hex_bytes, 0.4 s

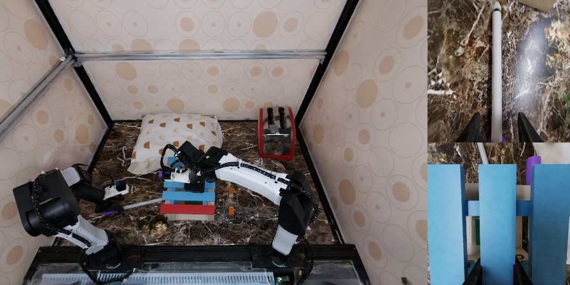R -90 687 370, -35 92 19, 3 -20 98, 32. L -392 815 344, 56 83 4, 24 -11 -96, 41. Camera 866, 0 76 64, 100 0 0

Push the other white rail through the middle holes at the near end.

8177E880181480B7CCC607927F089B8248077F093F
